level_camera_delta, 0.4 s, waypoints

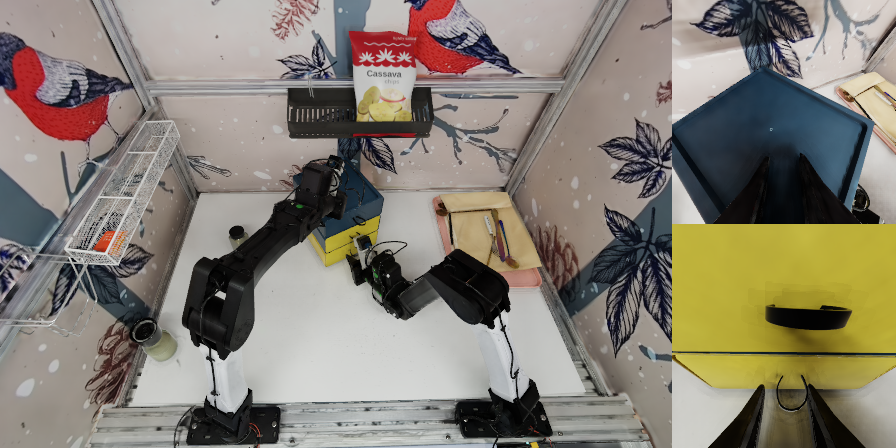R 62 846 577, -46 31 83, 87 -1 49, 44. L 4 648 635, 33 54 77, 92 1 -39, 29. Camera 883, 0 77 64, 100 -1 0

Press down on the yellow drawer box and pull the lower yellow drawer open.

R500500504500500500494 L497528491490501503499
